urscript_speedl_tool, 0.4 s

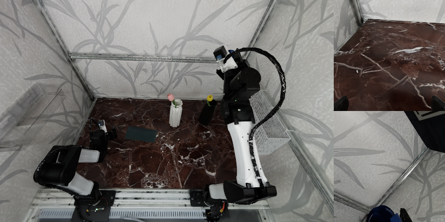R 265 253 497, 19 -34 92, 64 -67 -37, 22. L -387 788 472, -24 36 90, 97 5 24, 93. Camera 865, 2 78 63, 100 -3 0

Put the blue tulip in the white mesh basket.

speedl(in_tool([-0.127, 0.056, 0.012, -0.11, -0.20, 0.26]), a=5) # right
rq_move(209) # right
speedl(in_tool([0.000, 0.000, 0.000, 0.00, 0.00, 0.00]), a=5) # left
rq_move(0) # left
